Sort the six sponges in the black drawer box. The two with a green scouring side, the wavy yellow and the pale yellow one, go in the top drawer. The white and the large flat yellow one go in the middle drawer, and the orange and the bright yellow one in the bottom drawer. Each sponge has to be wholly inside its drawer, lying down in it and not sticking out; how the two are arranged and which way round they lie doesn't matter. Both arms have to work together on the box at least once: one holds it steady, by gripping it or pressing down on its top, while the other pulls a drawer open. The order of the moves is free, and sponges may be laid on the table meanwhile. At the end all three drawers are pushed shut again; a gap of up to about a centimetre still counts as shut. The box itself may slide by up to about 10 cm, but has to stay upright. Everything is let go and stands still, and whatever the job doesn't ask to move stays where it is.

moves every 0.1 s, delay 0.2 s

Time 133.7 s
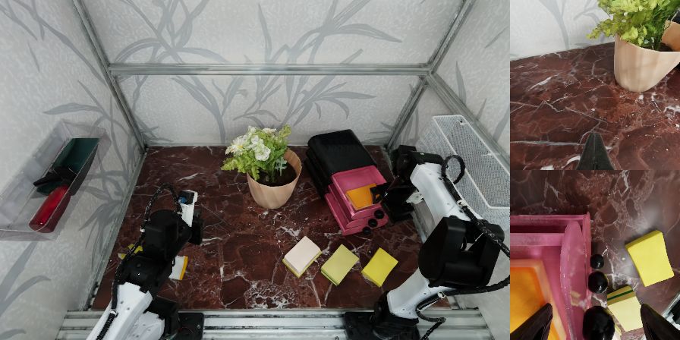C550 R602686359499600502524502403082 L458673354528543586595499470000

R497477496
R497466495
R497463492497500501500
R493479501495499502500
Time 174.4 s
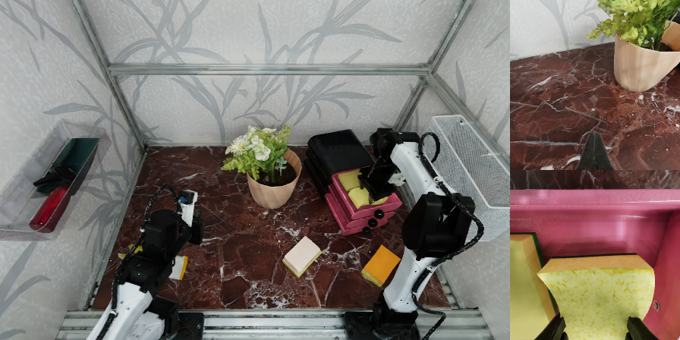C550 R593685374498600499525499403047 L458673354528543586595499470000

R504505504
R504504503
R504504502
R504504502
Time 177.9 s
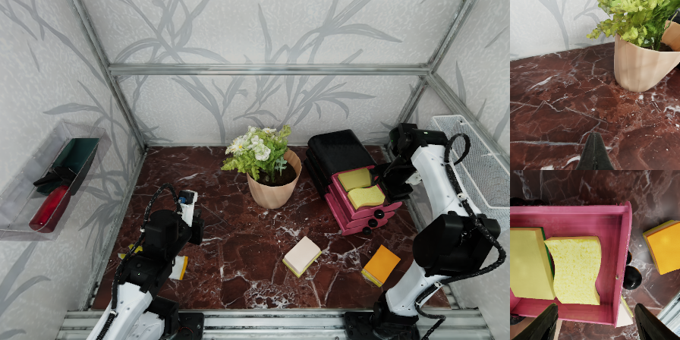C550 R597672368496600509524510403072 L458673354528543586595499470000

R499491500505500500500
R499491499504500500500
R499492499504500500500
R499494500
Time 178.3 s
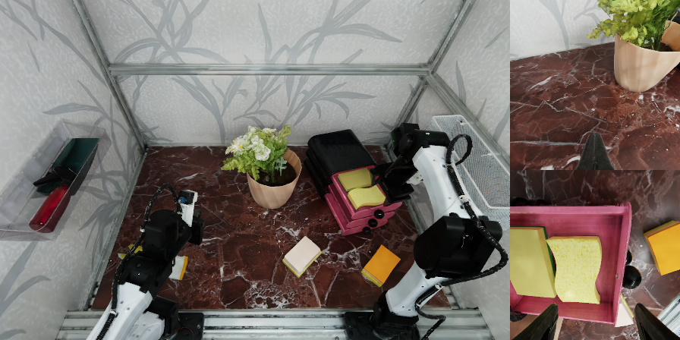C550 R597671367496599510525511404072 L458673354528543586595499470000

R500497500
hold
hold
hold
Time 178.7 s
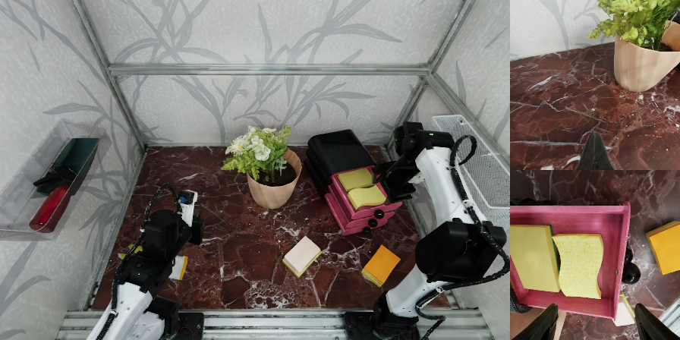C550 R597669367496599514525514404072 L458673354528543586595499470000

R503503488503500501460
R506505476506500502460
R509504467509500503460
R510499469513500502467
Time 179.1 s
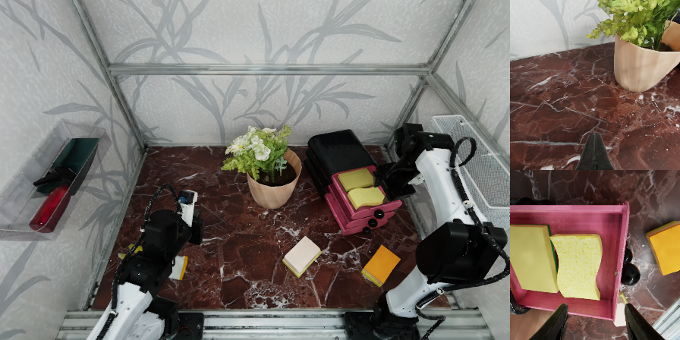C550 R597671365495599514524514404043 L458673354528543586595499470000

R508502474514499502476
R507509476514498503500
R505520488513497503500
R503529498513497503500
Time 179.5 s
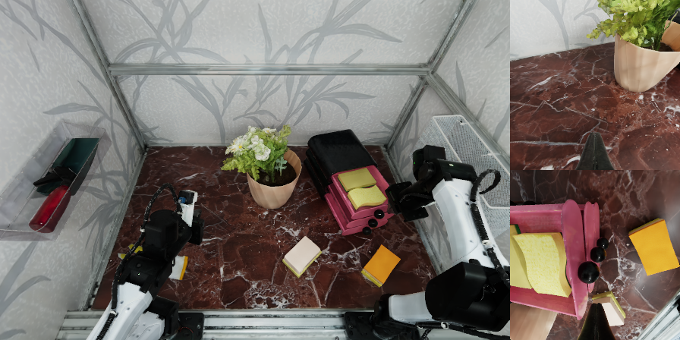C550 R600672351493597523521524405000 L458673354528543586595499470000

R499530513513496502500
R498528523513497501500
R496513537511498500500
R494502546509498499500
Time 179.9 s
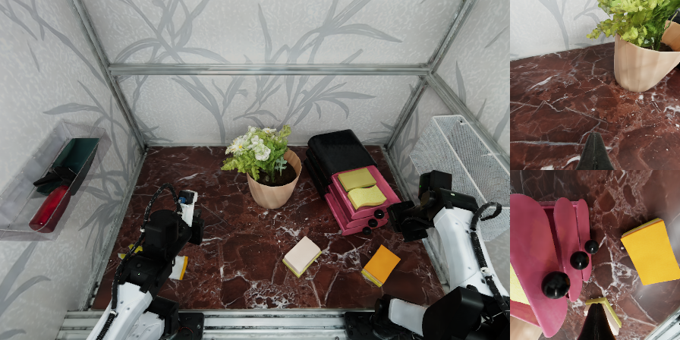C550 R601683346489595531521532408000 L458673354528543586595499470000

R492496554507499500500
R492494557505501500500
R493491555505503500500
R492490556506503499500
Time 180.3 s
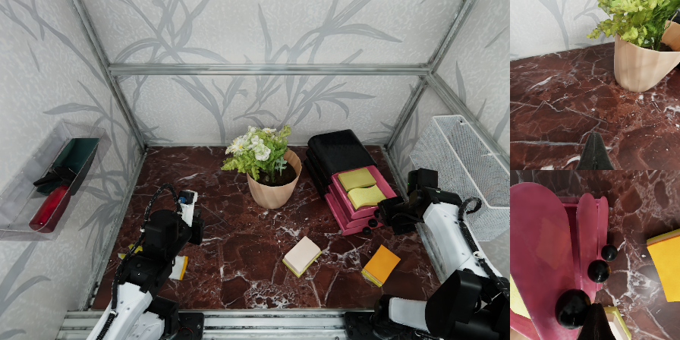C550 R598687355487593534524536410000 L458673354528543586595499470000

R492491556506503499500
R493492554505503499500
R492493555505503499500
R492493556505503499500
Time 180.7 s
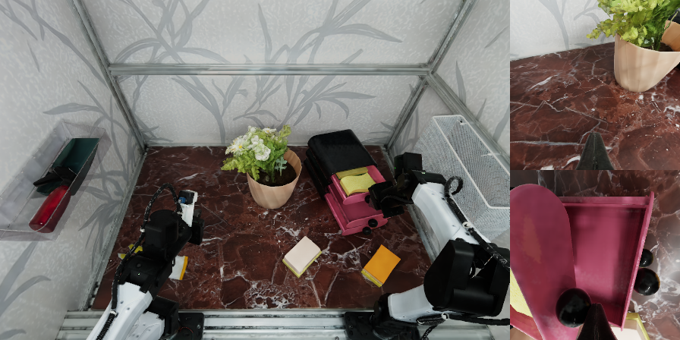C550 R595686369487593534524537410000 L458673354528543586595499470000

R492494554505502498500
R493494548504502499500
R494495542504502499500
R494496537503502499500
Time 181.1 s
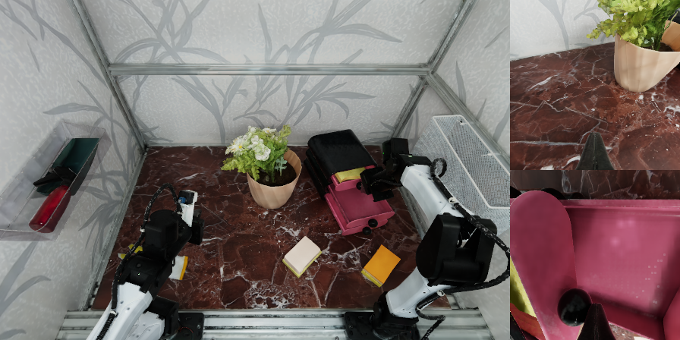C550 R592686383487593535523538410000 L458673354528543586595499470000

R494498534502502499500
R495499525
R497500516
R502496498
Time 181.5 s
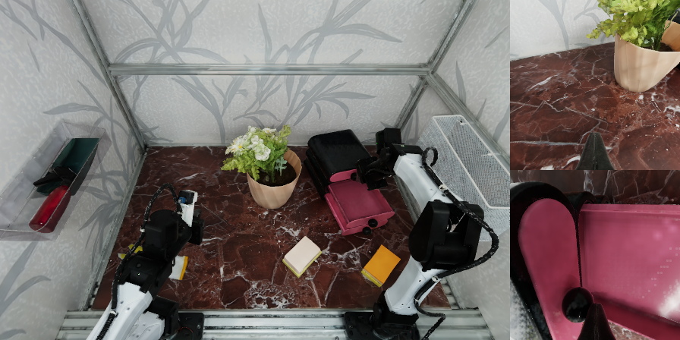C550 R590685392487592537523539411000 L458673354528543586595499470000

R505492484
R506492482
R507486474499500498500
R510482471496500497500
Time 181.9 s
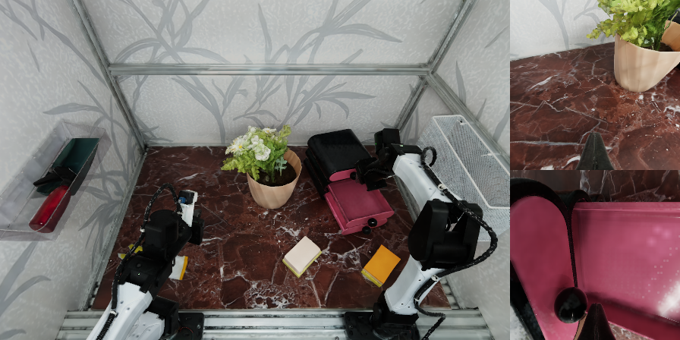C550 R590685390488593536522538410000 L458673354528543586595499470000

R509489471494500497500
R503492463489498496500
R497493458485497494500
R496494462485497494500
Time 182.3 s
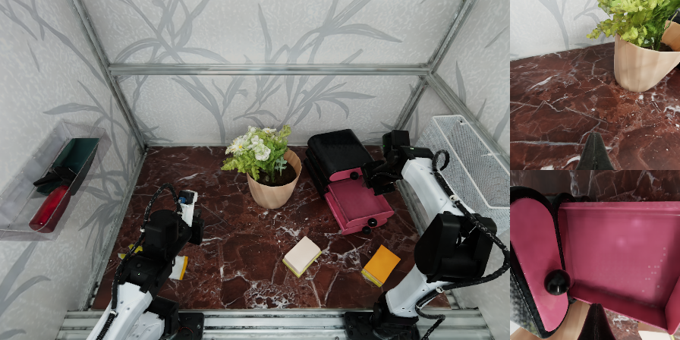C550 R592680382489593534523536409000 L458673354528543586595499470000

R485494466489495495500
R474492471493492495500
R466492471495490495500
R475496476496493496500
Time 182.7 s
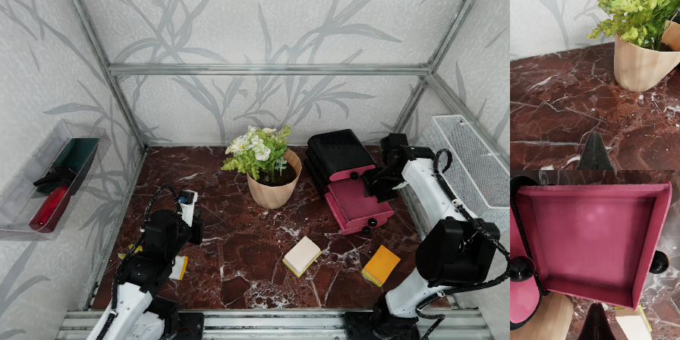C550 R591680373491597522525524406000 L458673354528543586595499470000

R477502475495495496500
R475505475494496496500
R470505473494494495500
R475503478496495496500
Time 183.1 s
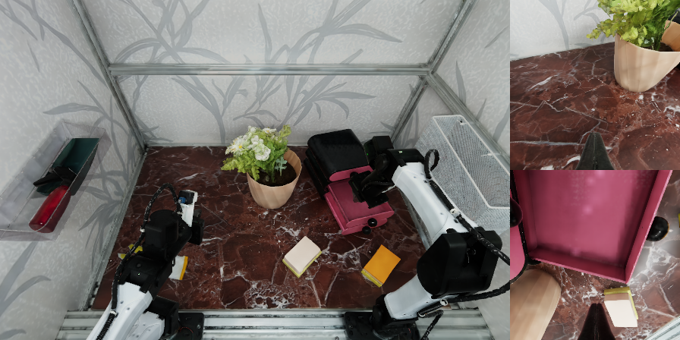C550 R579678365491598518538520410000 L458673354528543586595499470000

R478507479496496496500
R478512478496496496500
R474516476495495495500
R478513482497496496500
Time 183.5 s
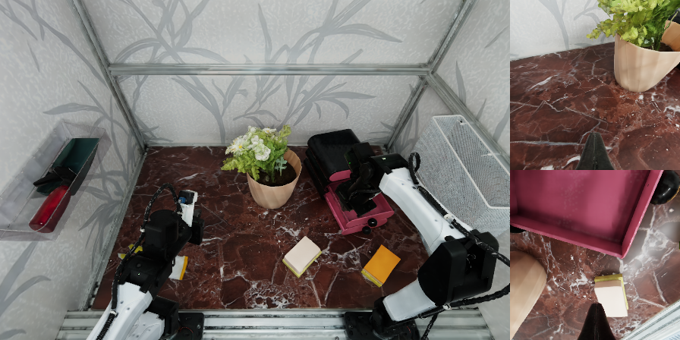C550 R569680359491599513547516413000 L458673354528543586595499470000

R479513485498497496500
R478516486498496496500
R474520482498495496500
R478517486498496497500
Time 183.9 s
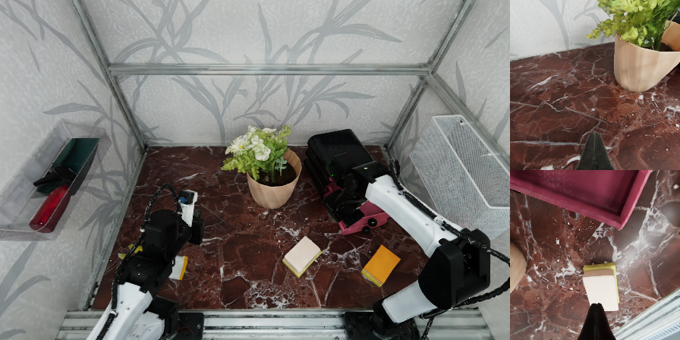C550 R560685352493599507554510416000 L458673354528543586595499470000

R479518487498496496500
R476520487498496496500
R474524485497495495500
R478524486496496495500
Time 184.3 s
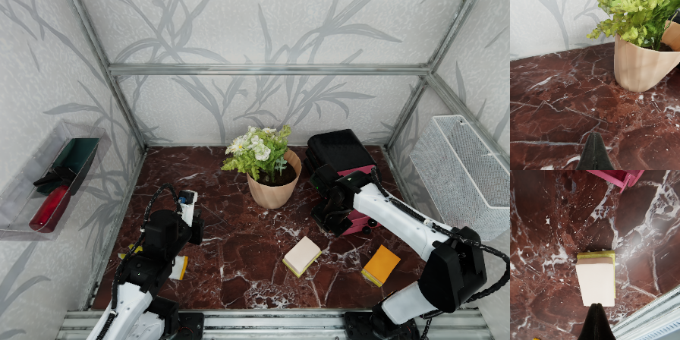C550 R552690346494600505561508421000 L458673354528543586595499470000

R485524491497498496500
R490522495498500496500
R492522495498500496500
R493520496499500497500
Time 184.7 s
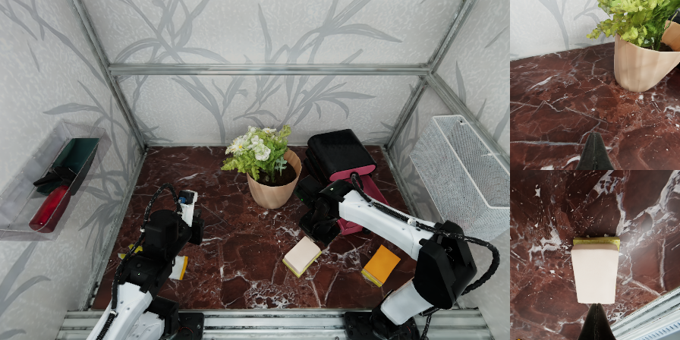C550 R544696341495600502566504425000 L458673354528543586595499470000

R495518497499500497500
R496516497499500497500
R495514498499500497500
R496515497498500496500
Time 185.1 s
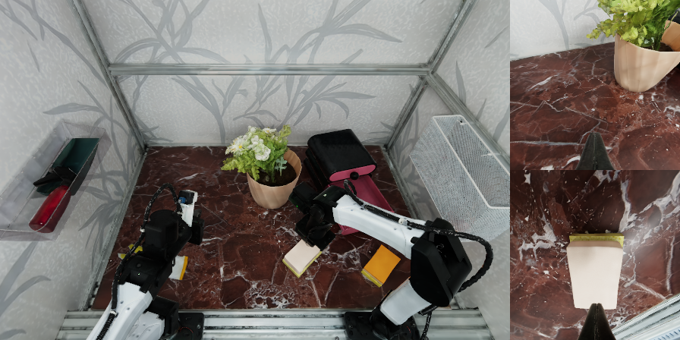C550 R542700340496600501567503426000 L458673354528543586595499470000

R496515496498500496500
R498514496498500496500
R500511497498500496500
R501509498499501497500
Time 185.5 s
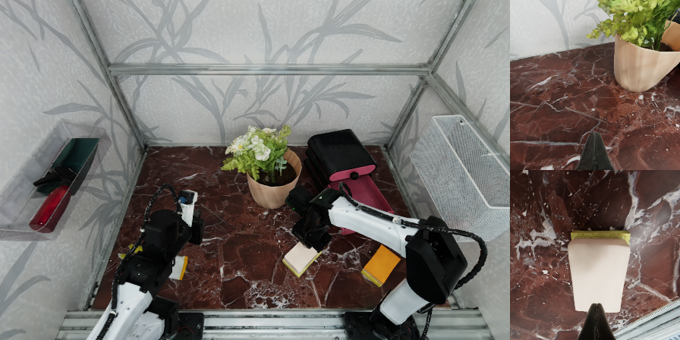C550 R540703339496600501568503427000 L458673354528543586595499470000

R501508498499501497500
R502507498498501497500
R502506498498501496500
R501506498498500496500
